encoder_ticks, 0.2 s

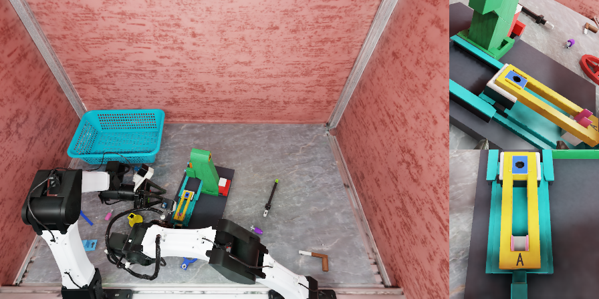R joints 78 133 109 -70 45 93, 207 96 80, 69 -19 -70, -24 -97 3, 44. L joints 2 114 57 -27 75 61, 325 152 68, 5 -96 -26, -91 -15 39, 44. Camera -123 -66 882, 63 -1 -78, 0 -100 1
2931,3556,3292,1250,2562,3107,44,2072,3343,2696,1737,2904,2736,44

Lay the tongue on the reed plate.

2931,3549,3292,1252,2563,3106,44,2072,3343,2696,1737,2904,2736,43
